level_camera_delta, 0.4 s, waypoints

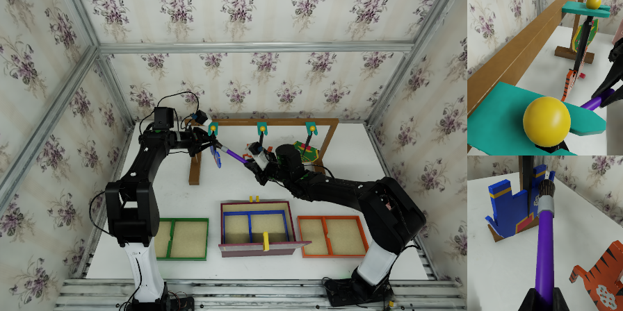R 51 735 532, -73 40 56, 57 -11 81, 15. L -74 668 585, 86 38 33, 36 -1 -93, 12. Camera 891, 0 79 61, 100 0 0

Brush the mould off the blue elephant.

R495513497496498499485 L500500500500500500488
